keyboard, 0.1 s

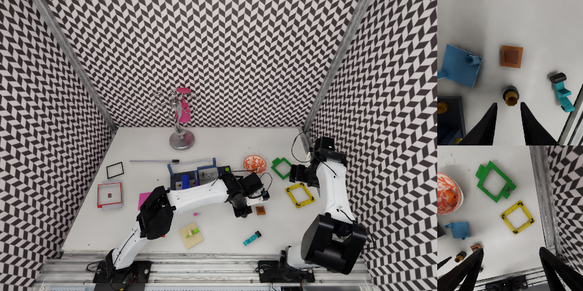R 339 714 396, 8 97 25, 97 -1 -26, 90. L 101 826 326, 27 96 6, 21 0 -98, 36. Camera 880, -1 77 63, 100 1 0

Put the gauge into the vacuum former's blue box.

L> f2
